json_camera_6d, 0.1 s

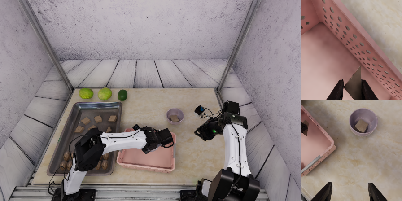R 249 145 802, -35 23 91, 78 -47 42, 55. L -16 229 902, -11 17 98, 74 -64 19, 24. Camera 887, -2 -67 -74
{"right": {"position": [0.249, 0.145, 0.802], "rotation": [-0.525, -0.851, 0.013, 0.776, -0.473, 0.417], "gripper": 0.055}, "left": {"position": [-0.016, 0.229, 0.902], "rotation": [-0.661, -0.748, 0.051, 0.742, -0.642, 0.193], "gripper": 0.024}}

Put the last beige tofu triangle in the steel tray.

{"right": {"position": [0.249, 0.145, 0.802], "rotation": [-0.525, -0.851, 0.013, 0.777, -0.472, 0.417], "gripper": 0.055}, "left": {"position": [-0.015, 0.226, 0.900], "rotation": [-0.665, -0.745, 0.057, 0.740, -0.646, 0.187], "gripper": 0.022}}
